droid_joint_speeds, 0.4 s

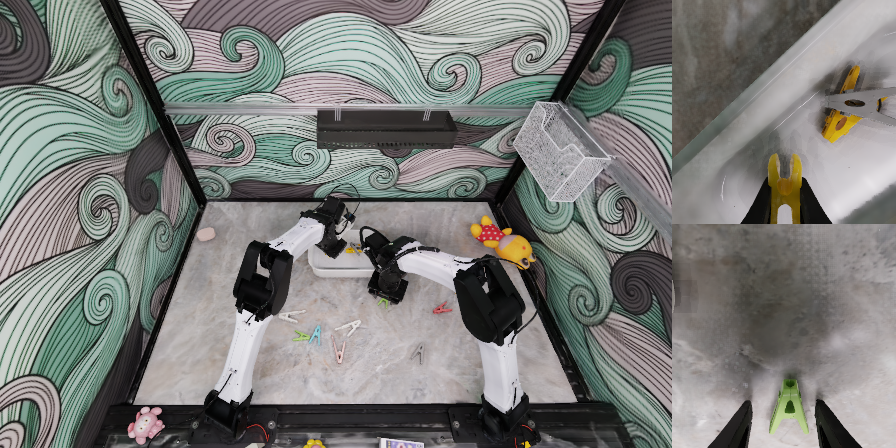R joints 35 121 87 -56 0 60, 323 -80 15, 1 0 -100, -42 -91 -1, 45. L joints -25 135 110 -43 0 17, 494 75 33, 34 -16 -93, -65 -75 -11, 19. Camera -118 74 872, 65 -1 -76, 0 -100 1

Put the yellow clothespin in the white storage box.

[0.00, -0.05, 0.05, -0.04, 0.00, 0.00, 0.79, 0.00, 0.00, 0.03, -0.16, 0.00, 0.00, 0.58]
